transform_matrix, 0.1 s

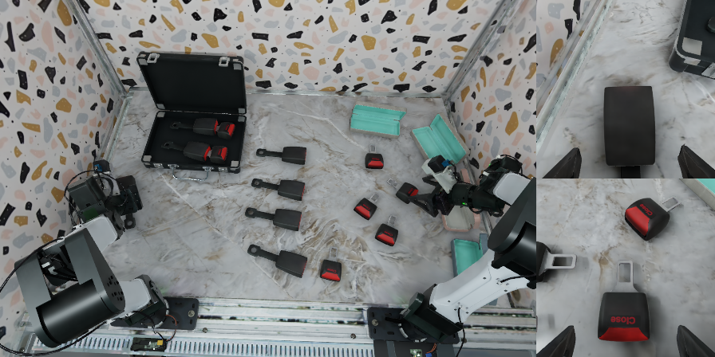R 342 -371 56, 47 58 -67, 78 -63 0, 76. L 291 453 51, 72 23 -66, 31 -95 0, 74. Camera -94 32 823, 51 2 -86, 5 -100 0
right matrix: 0.417 0.778 0.471 0.342 0.520 -0.629 0.578 -0.371 0.746 0.004 -0.666 0.056; gripper: 0.076
left matrix: 0.623 0.310 0.718 0.291 0.206 -0.951 0.232 0.453 0.754 0.004 -0.657 0.051; gripper: 0.074

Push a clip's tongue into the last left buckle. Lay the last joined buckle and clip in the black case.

right matrix: 0.419 0.767 0.485 0.351 0.498 -0.641 0.584 -0.357 0.759 -0.003 -0.651 0.027
left matrix: 0.606 0.316 0.730 0.307 0.207 -0.949 0.239 0.456 0.768 0.006 -0.640 0.027; gripper: 0.076
